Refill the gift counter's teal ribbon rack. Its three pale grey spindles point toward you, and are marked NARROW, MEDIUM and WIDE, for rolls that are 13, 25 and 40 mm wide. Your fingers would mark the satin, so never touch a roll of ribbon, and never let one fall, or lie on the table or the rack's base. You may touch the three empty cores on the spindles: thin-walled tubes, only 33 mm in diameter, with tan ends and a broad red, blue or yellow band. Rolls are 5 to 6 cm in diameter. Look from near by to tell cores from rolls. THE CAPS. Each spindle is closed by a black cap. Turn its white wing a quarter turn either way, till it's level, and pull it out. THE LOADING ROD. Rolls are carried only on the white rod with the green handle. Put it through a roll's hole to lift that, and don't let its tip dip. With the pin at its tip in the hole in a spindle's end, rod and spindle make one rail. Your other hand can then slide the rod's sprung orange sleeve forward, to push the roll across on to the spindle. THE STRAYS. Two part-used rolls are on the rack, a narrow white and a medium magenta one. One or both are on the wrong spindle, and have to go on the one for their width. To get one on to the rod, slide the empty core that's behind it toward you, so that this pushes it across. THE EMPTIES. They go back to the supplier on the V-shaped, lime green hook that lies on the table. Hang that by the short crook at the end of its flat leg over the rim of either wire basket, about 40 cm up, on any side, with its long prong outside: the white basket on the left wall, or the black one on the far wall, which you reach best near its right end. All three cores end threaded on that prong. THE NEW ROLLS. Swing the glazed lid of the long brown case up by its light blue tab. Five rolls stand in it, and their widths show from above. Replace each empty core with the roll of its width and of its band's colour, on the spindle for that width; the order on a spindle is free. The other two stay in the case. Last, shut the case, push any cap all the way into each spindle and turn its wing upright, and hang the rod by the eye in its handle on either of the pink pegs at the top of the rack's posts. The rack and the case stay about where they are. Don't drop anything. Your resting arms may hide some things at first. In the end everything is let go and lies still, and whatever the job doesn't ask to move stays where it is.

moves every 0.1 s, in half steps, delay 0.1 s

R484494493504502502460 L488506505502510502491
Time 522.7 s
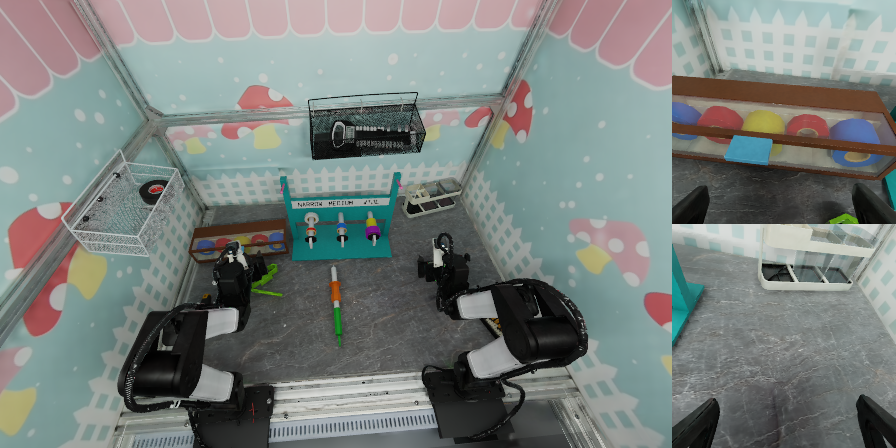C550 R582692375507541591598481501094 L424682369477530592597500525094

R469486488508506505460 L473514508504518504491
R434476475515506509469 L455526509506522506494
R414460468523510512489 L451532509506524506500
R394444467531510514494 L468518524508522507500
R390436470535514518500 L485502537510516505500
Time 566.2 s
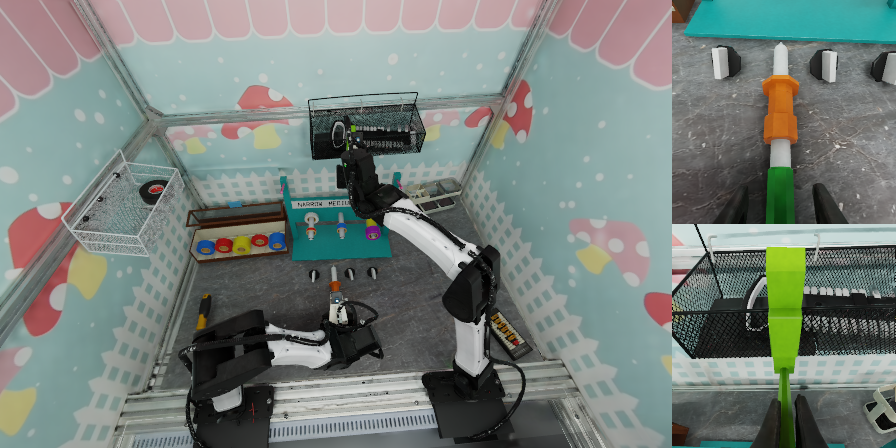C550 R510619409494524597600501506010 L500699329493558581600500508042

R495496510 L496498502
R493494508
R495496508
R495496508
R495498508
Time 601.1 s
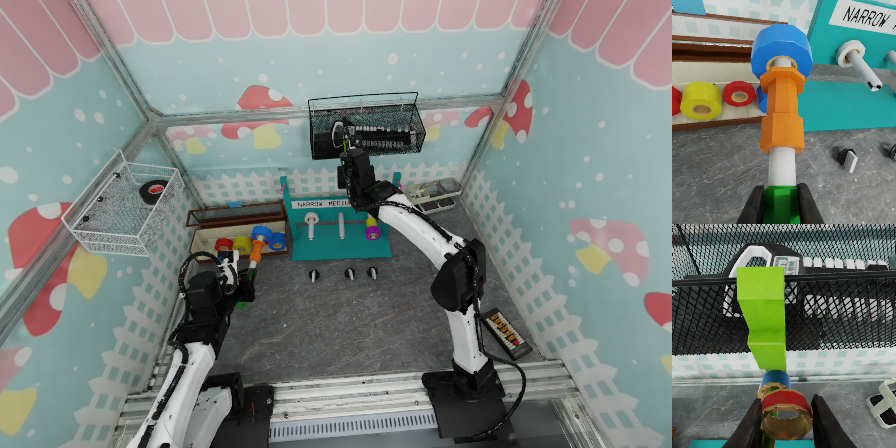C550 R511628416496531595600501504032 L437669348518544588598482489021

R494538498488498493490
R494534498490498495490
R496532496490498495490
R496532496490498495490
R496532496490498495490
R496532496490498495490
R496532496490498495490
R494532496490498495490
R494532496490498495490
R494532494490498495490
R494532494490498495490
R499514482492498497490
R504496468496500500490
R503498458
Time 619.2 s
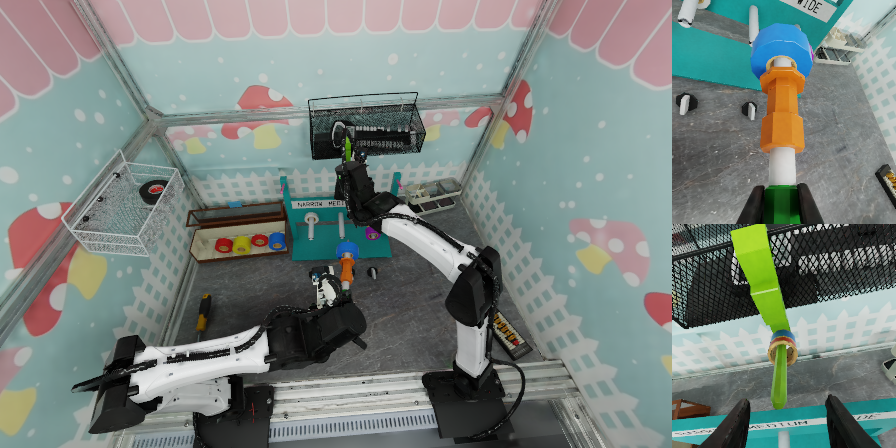C550 R510630402494536593598518499052 L508655323529552580591458495021

R554542389465482520500 L572546533519480483490
R554546387460478523500 L564552536519482485490
R554548385460476525500 L552554536519482487490
R556548388458478525500 L540556535519482491490
R554552383458476525500 L526554530516484497490
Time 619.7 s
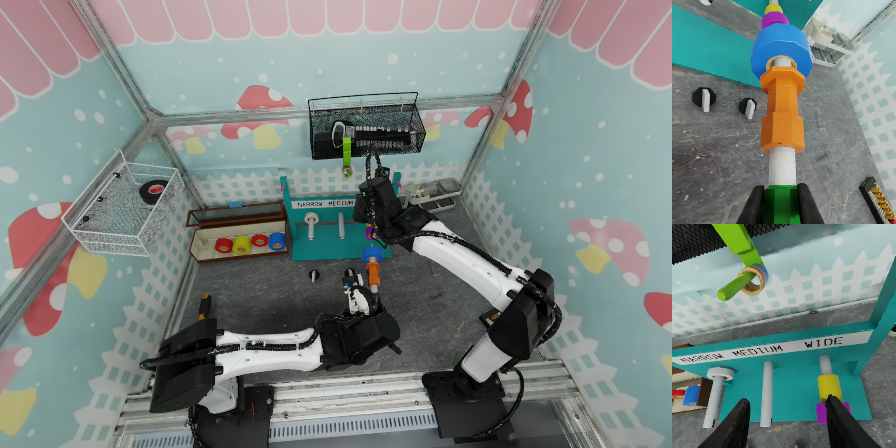C550 R521638383483554583596527502052 L527668327532545583586448495021

R548554381456476525500 L516550525514484499490
R550558379456474525500 L504538524512486503490
R548556379456474525500 L496532524510486507490
R546554383460476525500 L488514531503488508490
R540548388462476526500 L485500537499488510490
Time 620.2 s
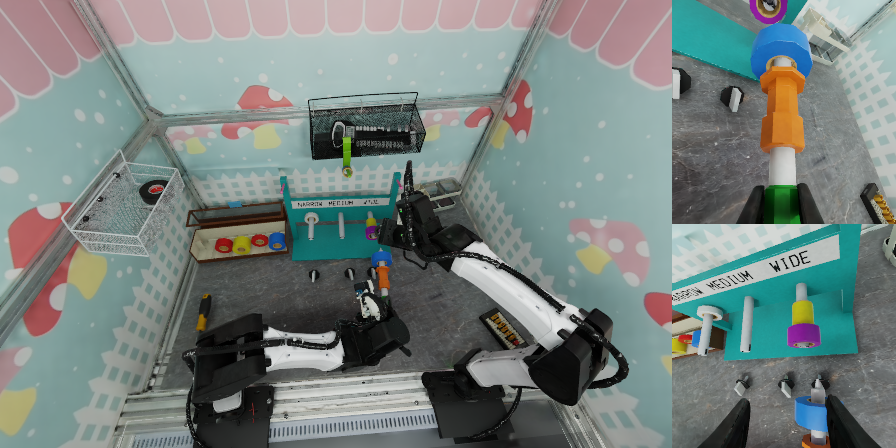C550 R533647366470568567592538503052 L534677329533542585583445495021

R522552417470480522500 L481488543495488510490
R504556444477484518500 L477490543493490512490
R482564477485486513500 L472504532495492516490
R468562502491488509500 L470514524495492518490
R467546514497492508500 L471516514497492518490
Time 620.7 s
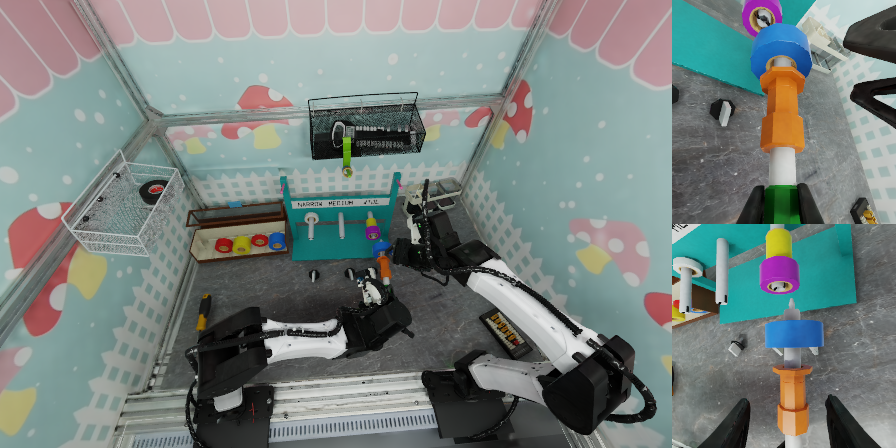C550 R539659354459576551588547500052 L536673336533543584581442498021

R469536512498494506500 L475512510499492516490
R480518503499494508500 L475512508501492514490
R484506495501494508500 L473514508501492514490
R487502491502494506500 L473514508501492514490
R489504487500496506500 L473514508501492514490
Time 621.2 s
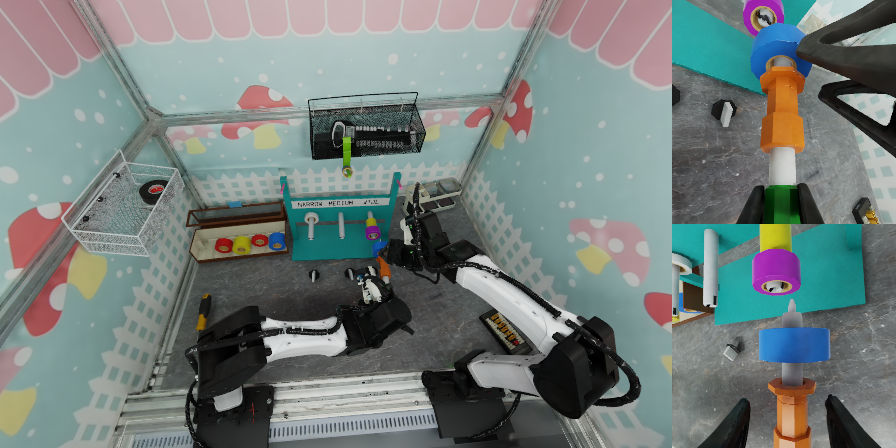C550 R537665357459576550588548500052 L536673336532544584582443499021

R491504487500496506500 L473512508501492514490
R491504487500494506500 L478510506501492512490
R493502487500496504500 L484506505503494508490
R495494492 L490500503504496504490
R496490496 L494500504
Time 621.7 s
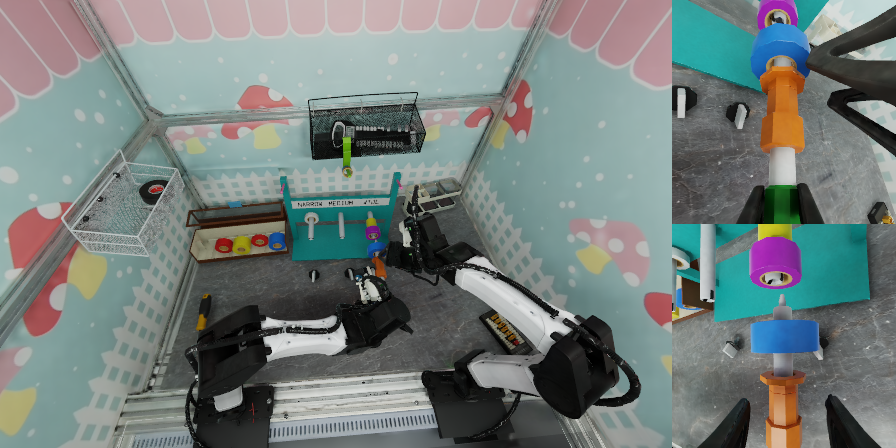C550 R536666356457576549587549500052 L533675337528547584585447501021

R498490498 L498500502
R500496498
hold
hold
hold
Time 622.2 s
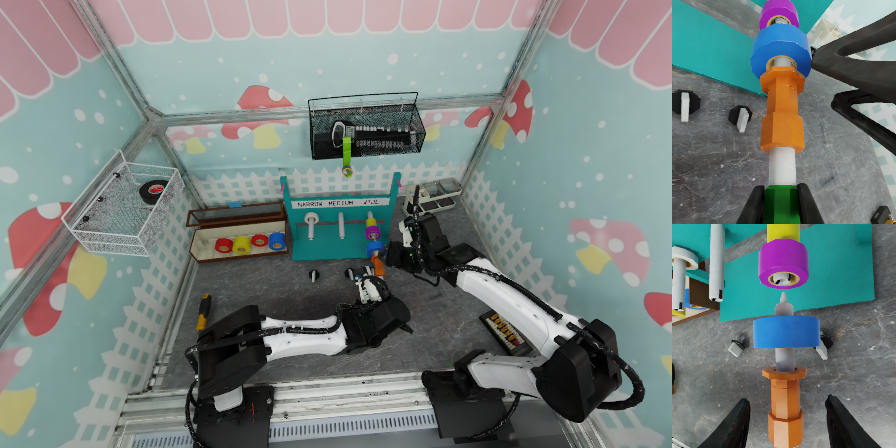C550 R535665356456575549587550502052 L533675338527546585585448501021

L500502502
L502502506
L501502508
L501502508
L501504508
L503504508498500500490
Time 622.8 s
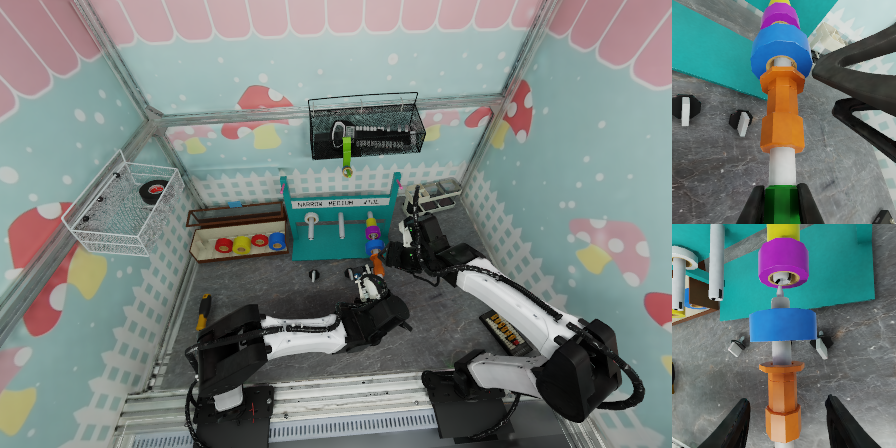C550 R535665355456575549587550502052 L532674339526545585585448502021

L506504504
L506502500
L508498499
L508496499
L508496499
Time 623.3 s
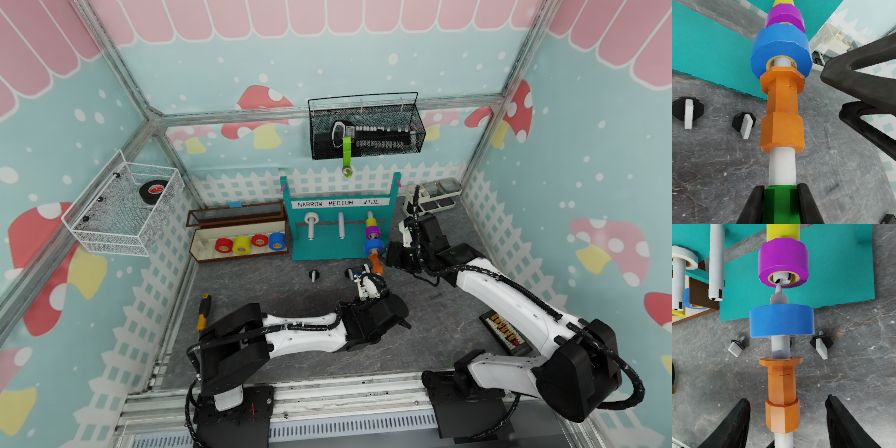C550 R535665355456575549587550502052 L532675340525545586586449502021

L508496499
L508496499
L506498498
L504502498
L502506496
L500506498
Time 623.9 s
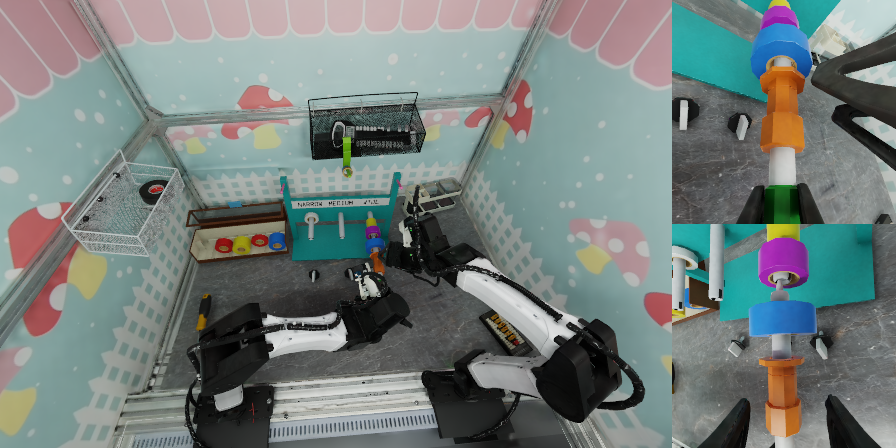C550 R535665355456575549587550502052 L532674340526545585585448502021

L500504498
hold
hold
hold
R511484489 L500500504
R522466477 L499500508
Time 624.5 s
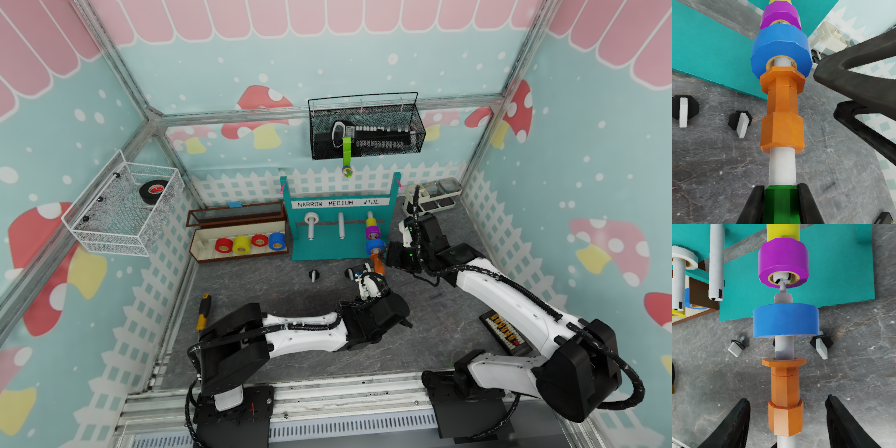C550 R535665355456575549587550502052 L533675340526546585585448502021

R511454493498502494500 L499500512
R495448516499502488500 L499498516
R464436554501502480500 L501496512
R449440575502504474500 L501496510
R447454599502506466500 L502498506
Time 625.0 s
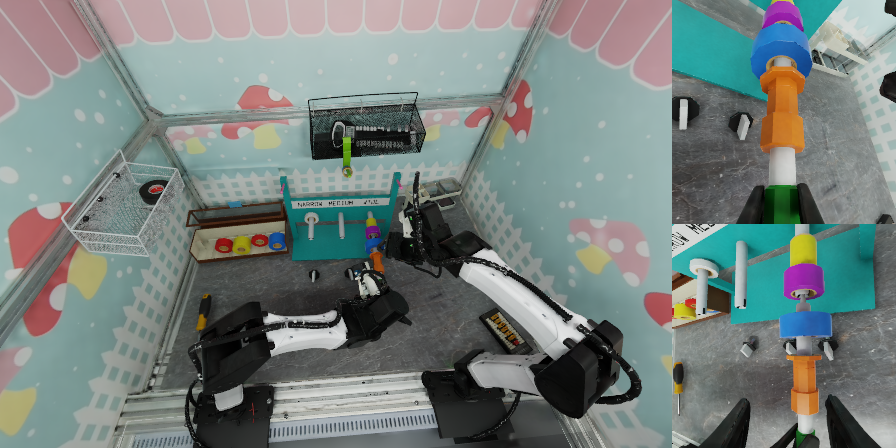C550 R534655356457575550587549503052 L532675341526546585585448503021

R458466611505506462500 L502498504
R479494631507508456500 L502498504
R494518642507504452500 L502498504
R517548635505502454500 L502498504
R535566629505502458500 L502498504
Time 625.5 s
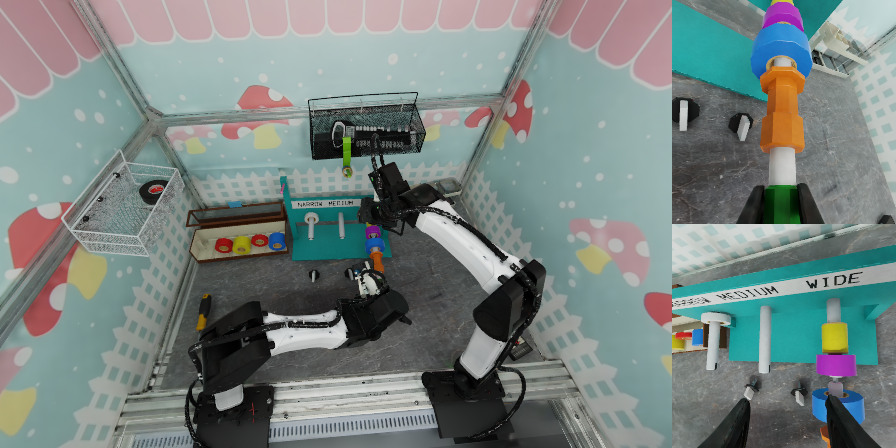C550 R520647382472579555595531504052 L532675341526546585585448503021

R555578610505504462500 L502498502
R559578602504504468500
R543570581506502476500
R527560570507500484500
R513550551509500491500
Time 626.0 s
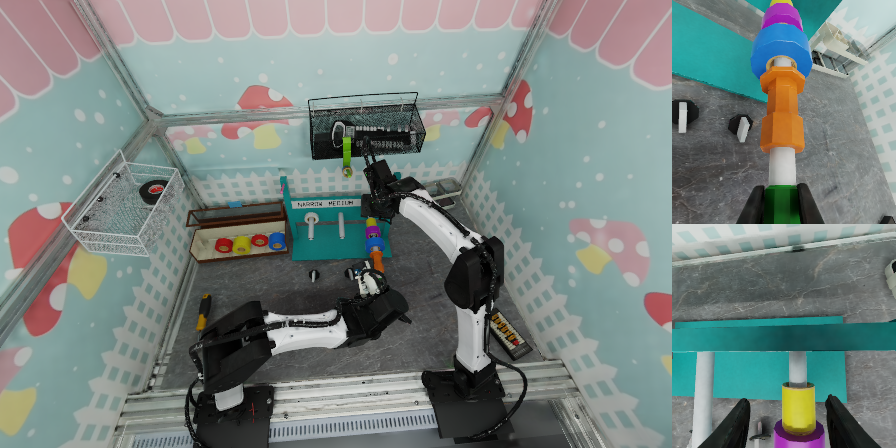C550 R527661399487583554599514503052 L532675342526546585585448502021

R507552539507500492500
R508560529503502492500
R510558527501502492500
R510546525501502492500
R510536523501502492500
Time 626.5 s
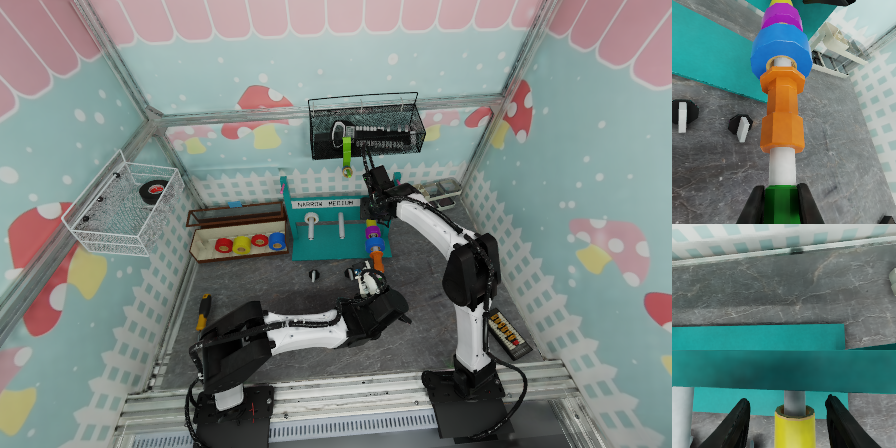C550 R527667402488582556599512504052 L532675342526546585585448502021

R511530521500502494500
R513528519500502494500
R513528517499502492500
R513528515499502492500
R511524513498502494500
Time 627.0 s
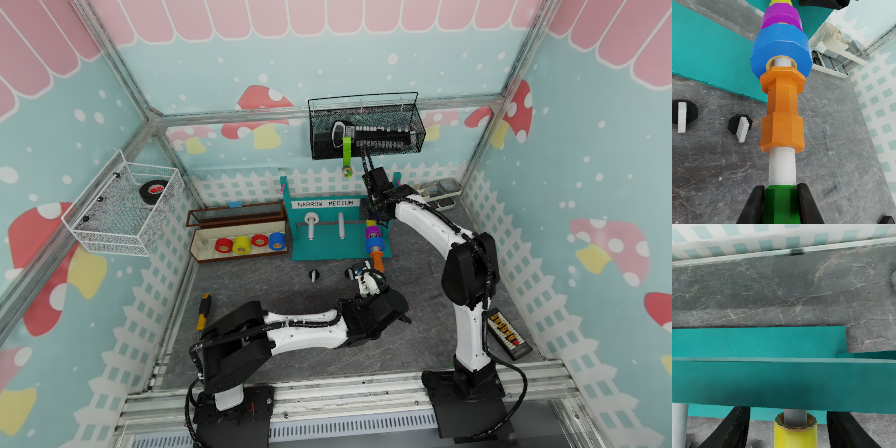C550 R527669403488582556599512504052 L532675342526546585585448502021

R509512511
R505500508
R502496504
R498496502
R498496500
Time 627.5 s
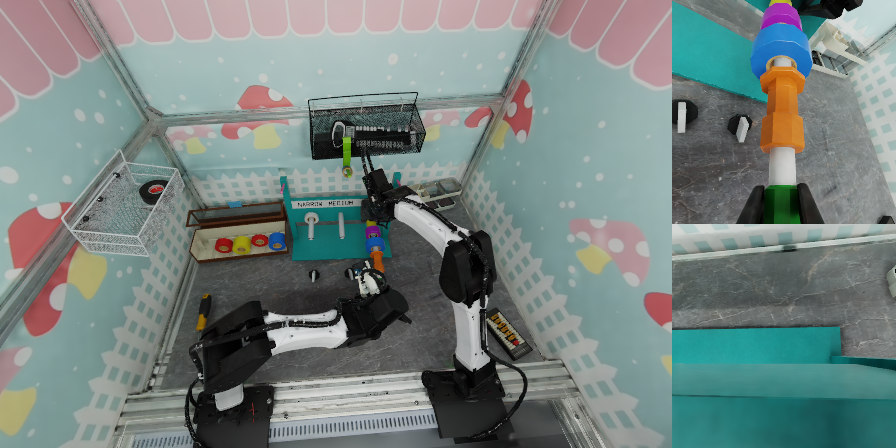C550 R528672404491582556600509503052 L532675342526546585585448502021

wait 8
R498498500500500500470 L500500504
R498498500500500500470 L499502508
R498500500500500500484 L499504510
L499506514
R501504490 L499506510
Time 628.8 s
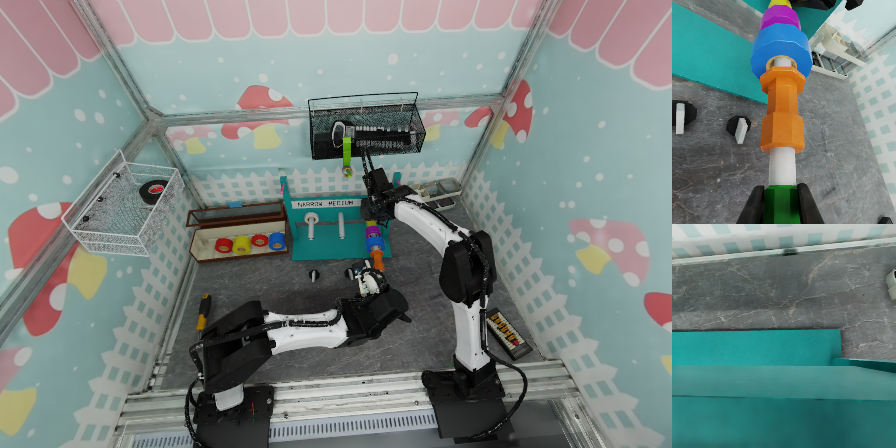C550 R528671405491582557600509503023 L533675343526546585585447502021

R501504480 L499506508
R502504472 L500504504
R504500466 L500504502
R505490460 L500504502
R505492452 L500504502
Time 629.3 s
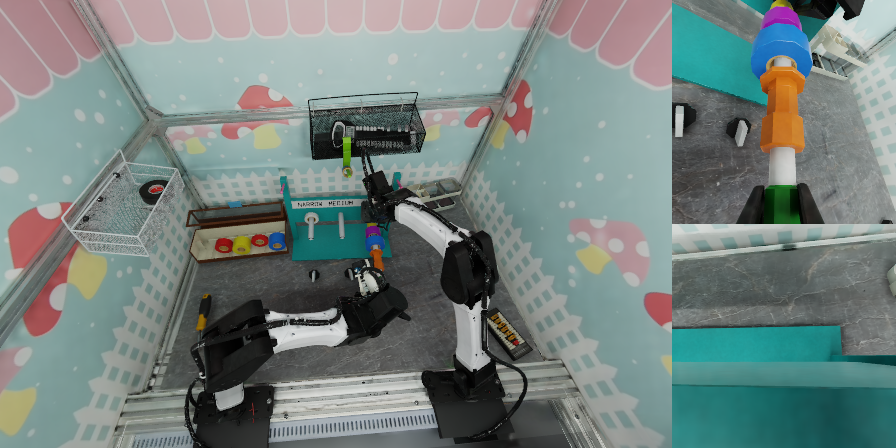C550 R528673403491582557600509503023 L533675343526545585585447502021

R505492452 L500504502
R505494454 L500504502
R504492466 L500504502
R504492474 L500504502
R503492480 L500504502
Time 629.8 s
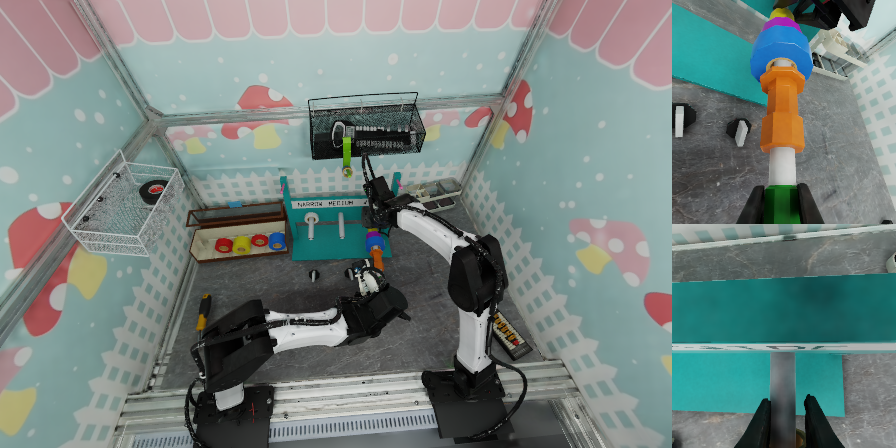C550 R529673398491582557600509503023 L532675343526545585585447502021

R503492480 L500504502
R503492480 L500504502
R503492480 L500504502
R503494482
R503494490
R502494494
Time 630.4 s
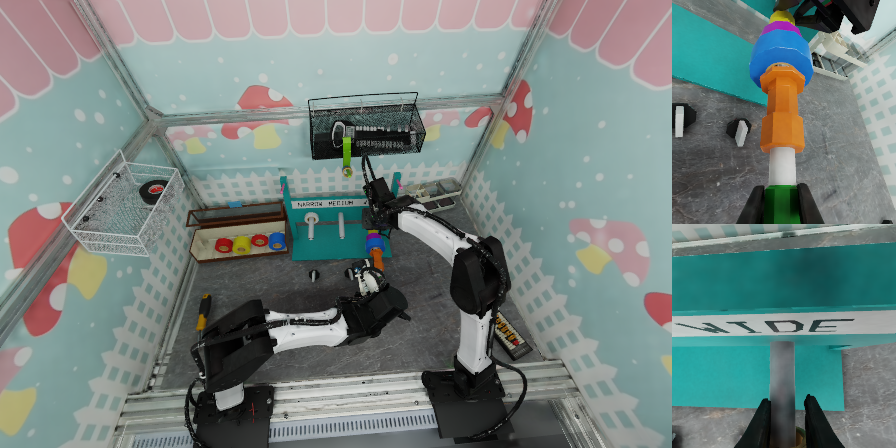C550 R529673396491582557600509503023 L532675343526545585585447502021

R502496498
R502496500
hold
hold
hold
R502488500498500500522 L498504498
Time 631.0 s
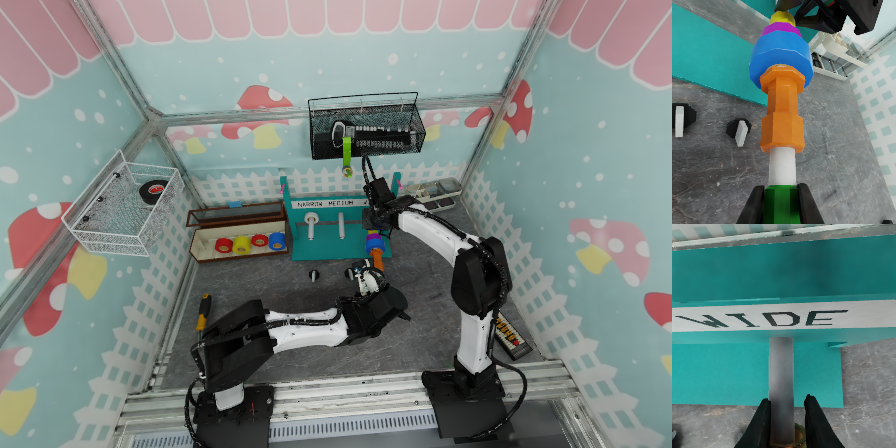C550 R529673396491582556600509503023 L532675343526545585585447502021

R502478500496498498522 L498506494
R504448502498498500512 L499504484502500500490
R501422508 L500504474504500498490
R500426504502500504500 L499506458508500499490
R496442496500500506500 L498508446514498499490
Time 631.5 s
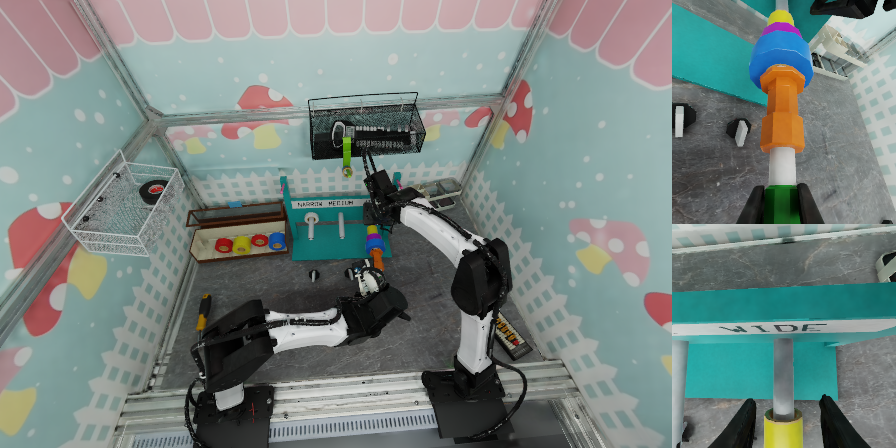C550 R529664395491582556600509502043 L533675343526545585585447502021

R488470469497500512500 L488512437516498501490
R480480446497500520500 L478510438516498501490
R468482416496498530500 L449504460514494501490
R453482399496496536500 L425492477512492499490
R445482396497496540500 L400476489510488495490
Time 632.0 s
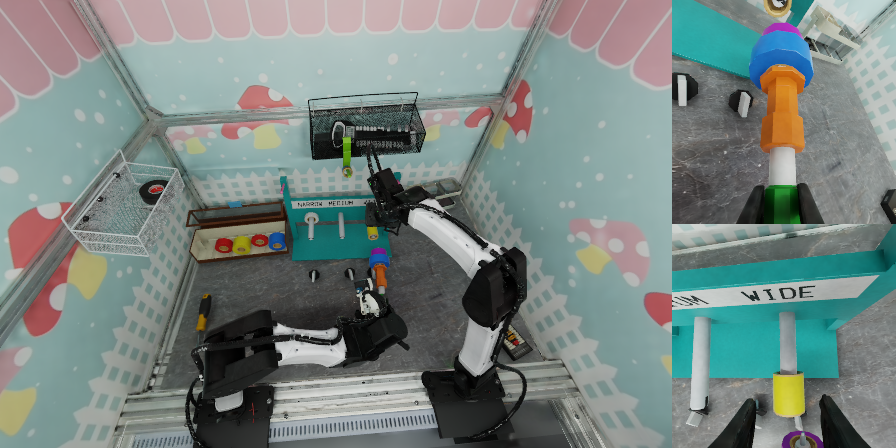C550 R529659385487583554599515501043 L532683332530543585587450495021

R443484398497498542500 L392460491511488491490
R445486400495498542500 L398458493511488491490
R445488400495500544500 L406468492509490493490
R444486406495500542500 L422480493506492496490
R446486410495498540500 L430488495504494498490
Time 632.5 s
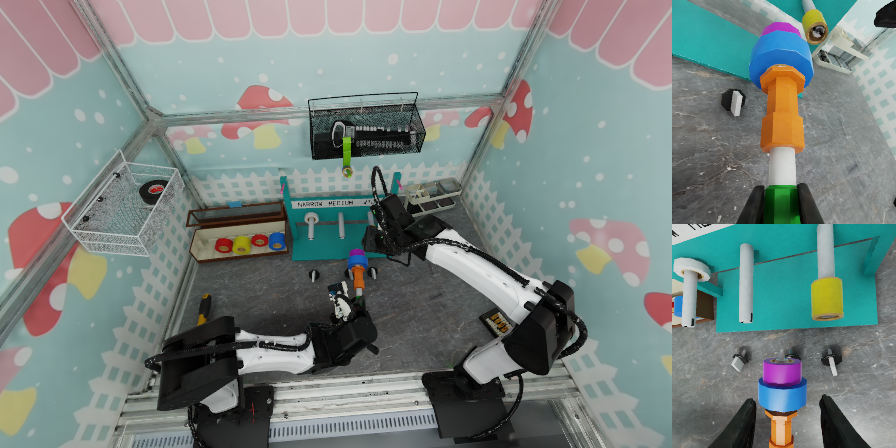C550 R522657360469580551594534502043 L515680331528541587586449496021

R442498440498498536500 L449484507498496500490
R438516468498498530500 L463480516492498499490
R437536506499498520500 L477476518490498497490
R438546530501498514500 L485474517490500497490
R447544537501498510500 L495472512492500495490
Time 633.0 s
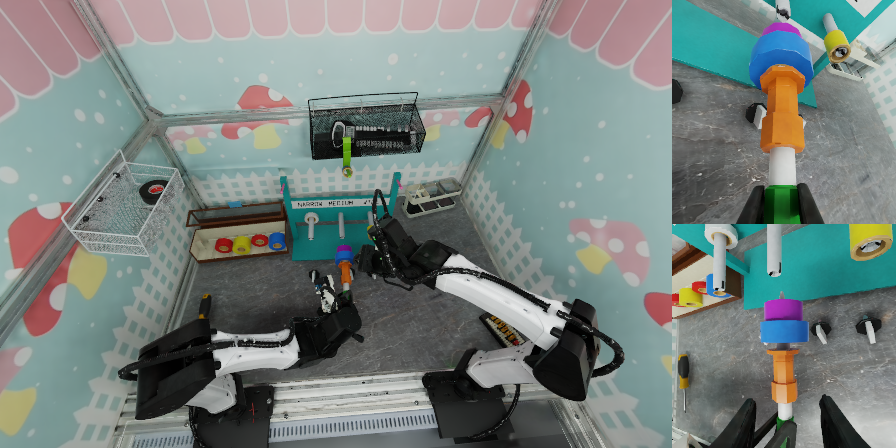C550 R515659349457576549588548502043 L507679335526544586586450500021

R456546531500498506500 L497472510496500496490
R466528522 L496476504
R471514516500496506500 L494480498
R477510512 L494482494
R477512510 L497480492
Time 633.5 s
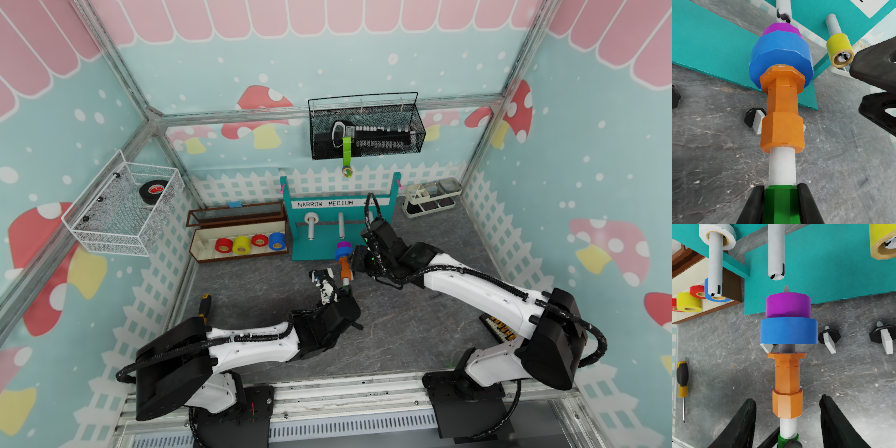C550 R512663352457575550587549502043 L507678337526547584586449501021

R479514511 L496478494
R479514511 L496480494502498494490
R483510509 L496484498502496496490
R490504505 L496492500
R494496504
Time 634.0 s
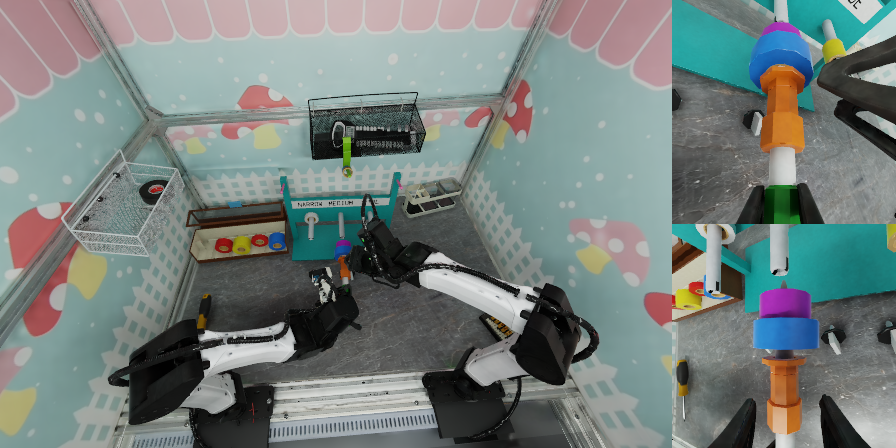C550 R510666352455576548587550502043 L507675337527546584585448501021

R498494504
hold
hold
hold
hold
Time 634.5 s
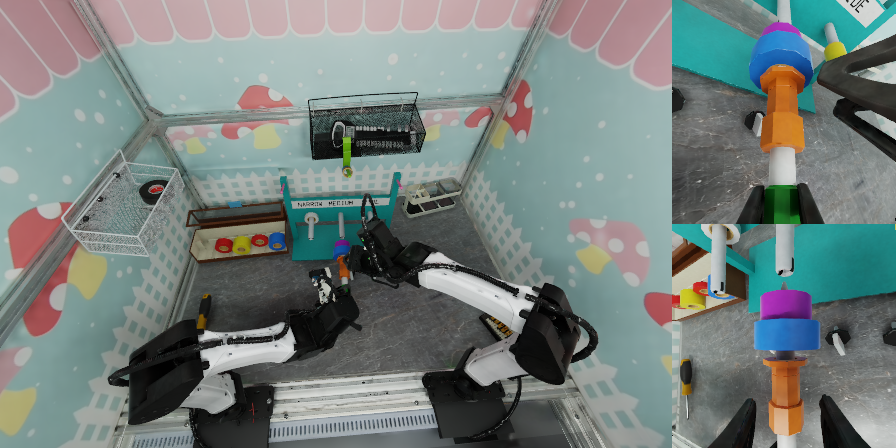C550 R509665353454575548586551503043 L506675337526546585585448503021

hold
hold
hold
hold
hold
hold
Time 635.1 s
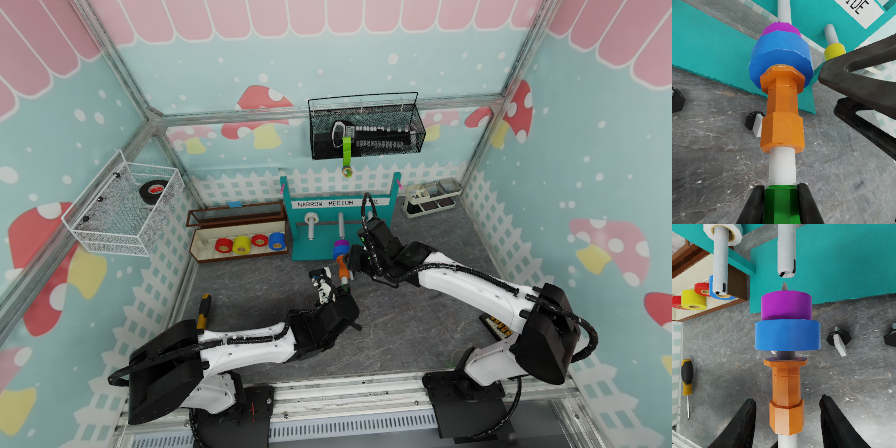C550 R509665353454575548586551503044 L506675337525546585585448503021

hold
L502500502
L504500506500502500490
L503498510
L503500512
L503502508
L503504508
L504508504
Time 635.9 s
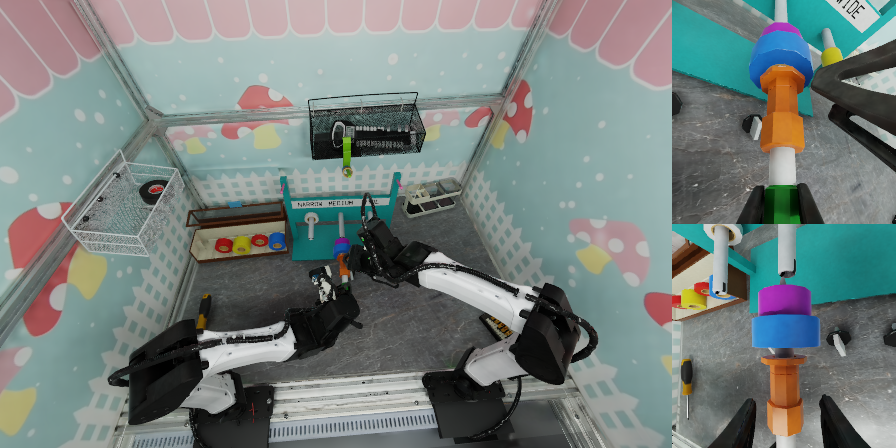C550 R509665353454575548586551503044 L506674338525545586585447502021

L504508504
L506508502
L506508504
L506506502
L504502502
L504498500
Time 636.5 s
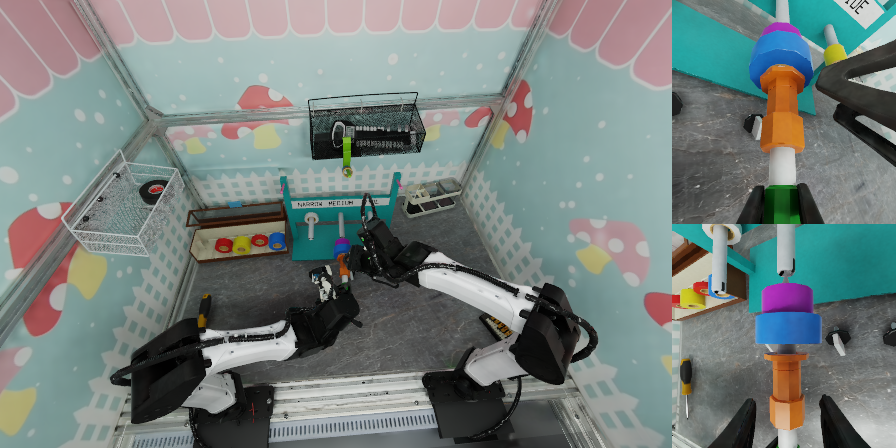C550 R509665353454575548586551503044 L506675338525546585586449502021

hold
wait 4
L498500500
L496500502
L496500502
L496502502
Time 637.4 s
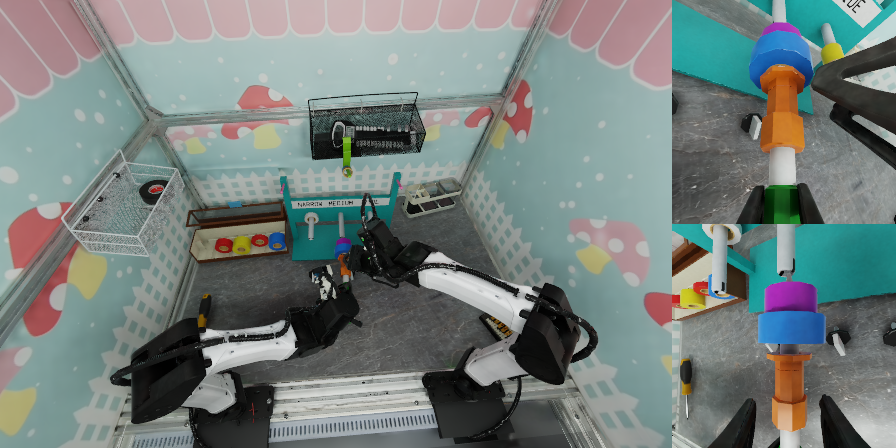C550 R509665353454575548586551503044 L507675339527546585585448501021

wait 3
L496502498
L496504498
L496502498
L496502498
L496502498
L496504498
L496502498
L496502498
hold
hold
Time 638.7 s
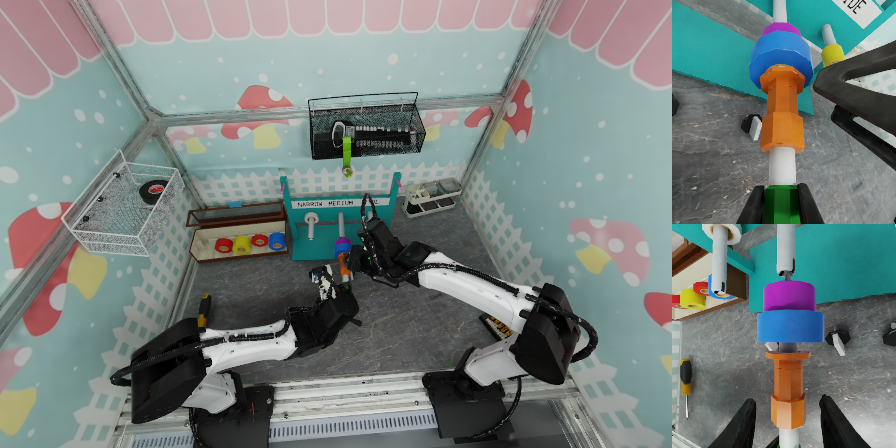C550 R509665353454575548586551503044 L507675339527546585585448501021

hold
hold
hold
hold
hold
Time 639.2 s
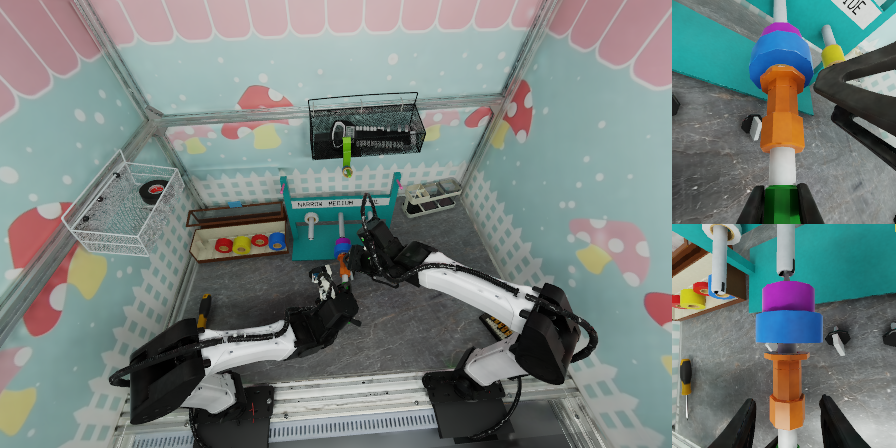C550 R509665353454575548586551503044 L506675339527546585585448501021

hold
R493508508 L500502504
R487514515 L501502508
R480522523 L499502512
R476524526504500502500 L499502514
R476520528506502504500 L503502512
R478518531506502504500 L505500508
R482516527504502504500 L508500505
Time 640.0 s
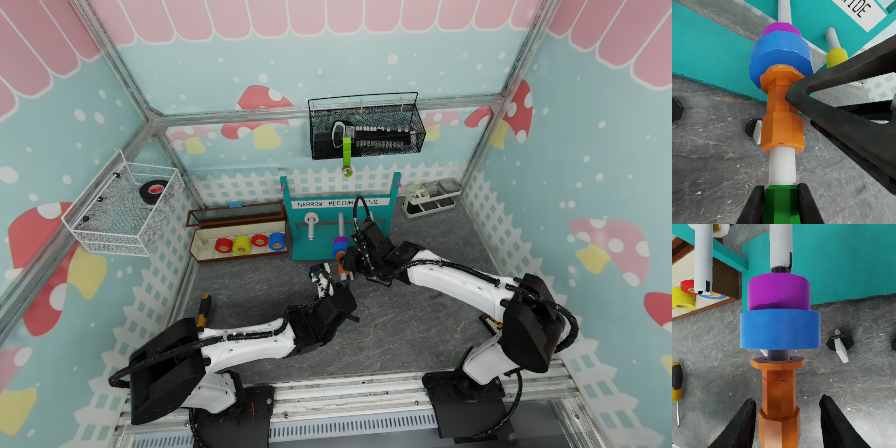C550 R506671355456577547587549502044 L505675340526546585586448502021

R484514523 L508500505
R489504517 L508500505
R491494513506500504500 L508500505
R495490510504500504500 L508500505
R495492508 L506500504
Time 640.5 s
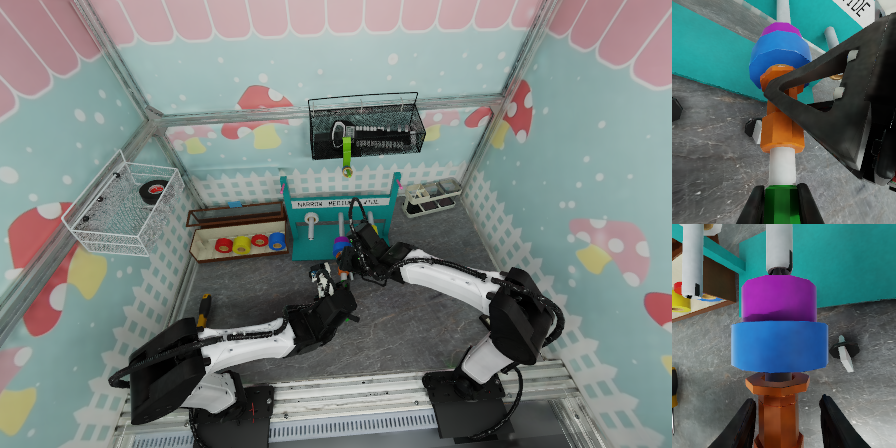C550 R504675358456577547587549502044 L505675340526546585586448502021

R497492508 L506500502
R497494508 L504498502
R498496506 L504496502
R498496504 L504496502
L502496502
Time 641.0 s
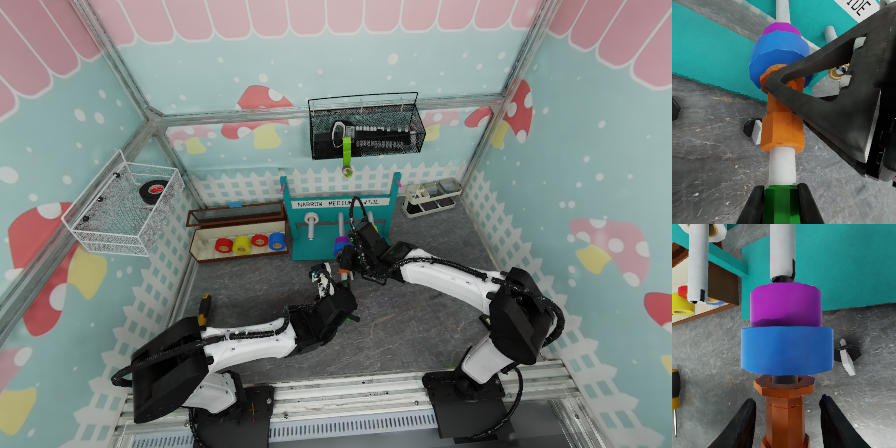C550 R504674359456576548587550502044 L506675341527546585585448501021

L502496500
hold
hold
hold
hold
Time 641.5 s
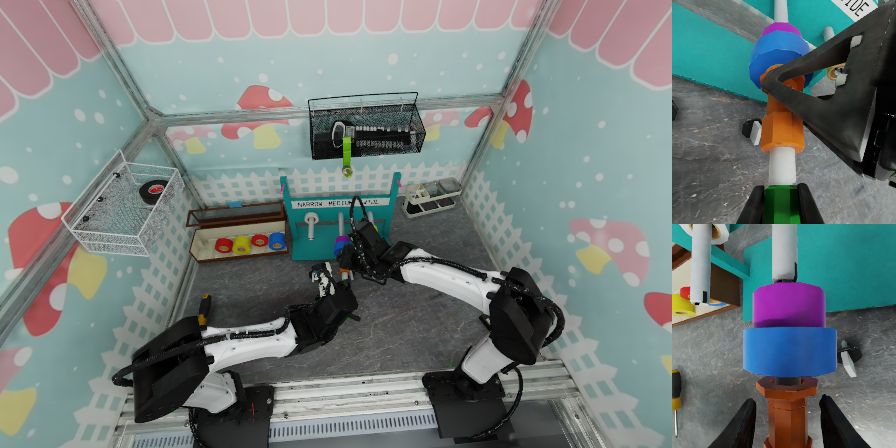C550 R504673359455575548587550502044 L506675341527546585585448501021

hold
hold
R498502502500500500485 L500500502
R497502508500500500485 L500498506
R497502512500500500492 L501498510
R497498514 L501498512
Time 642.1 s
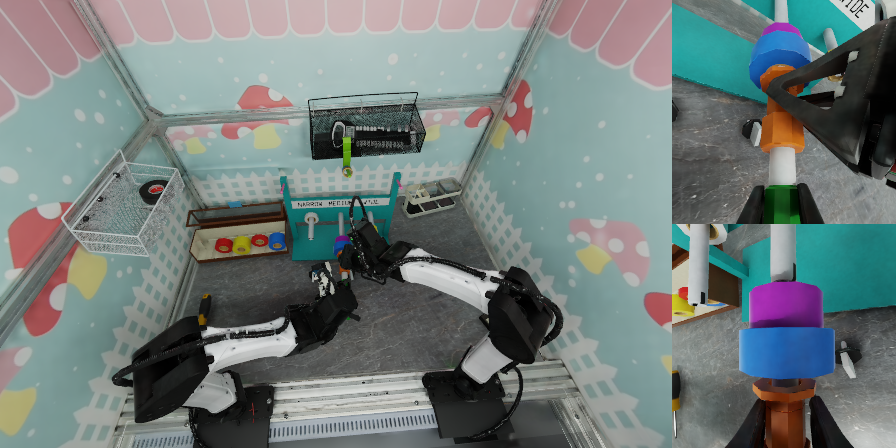C550 R504674360456575548587550502030 L506675341526546585585448502021

R496498526 L501498510
R498498536 L502498506
R497498546 L502498504
R497498548
R497500550 L504498502
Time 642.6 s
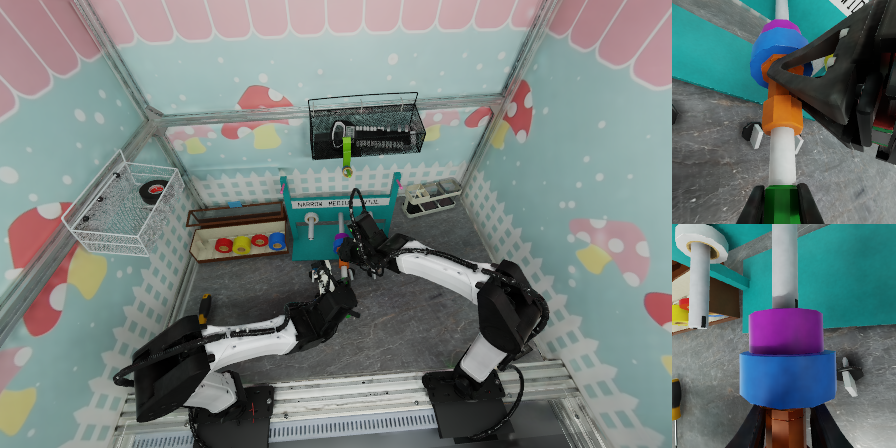C550 R503674365456575549587550502030 L506675342526546585585448502021

R497500550 L504498502
R497500548 L504498502
R497500546
R498500536 L502498502
R498500528
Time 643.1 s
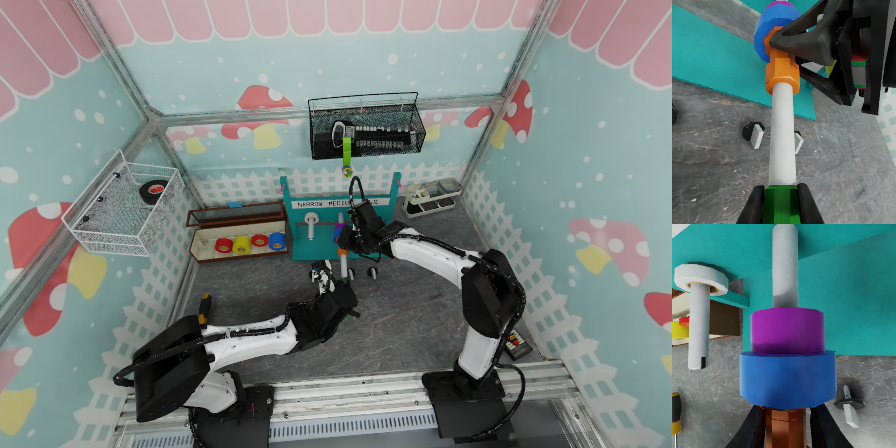C550 R503673377455575548587550502030 L506675342526546585585448502021

R499500514
R497500508
R498500504
R500500506
R500500506
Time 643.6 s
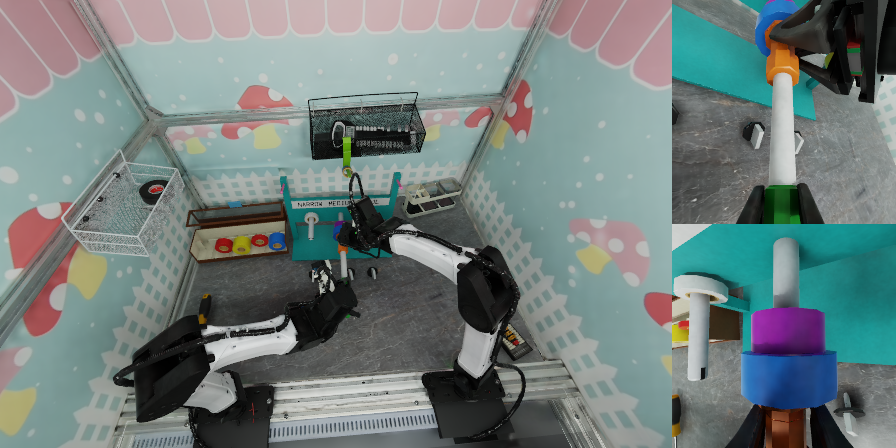C550 R503674379455576547587550502030 L506675342526546585586448502021

R500500506 L504498502
R500500504
hold
L504498502
L504498502
L504498502
L504498502
L504498502
L504498502
R501490482504502502529 L504498502
R503480460506504504529 L504498502
R505484428506504504516 L504498502
R511484397502502502500 L504498502
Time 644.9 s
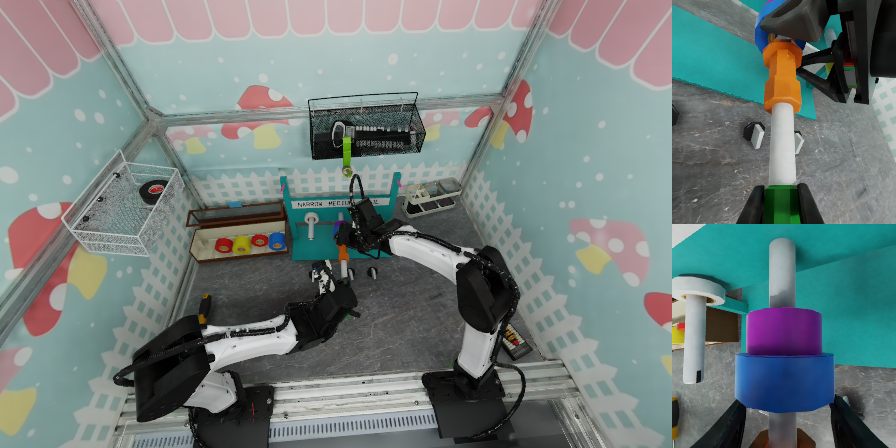C550 R503675378456575549587550502057 L506675342526546585586449502021

R512472389500500502500 L504498502
R519470397 L502498502
R532462410496502500500 L501496488502498494490
R542460411494500496500 L500492474507496492490
R559464428494498496500 L501498456506496494490
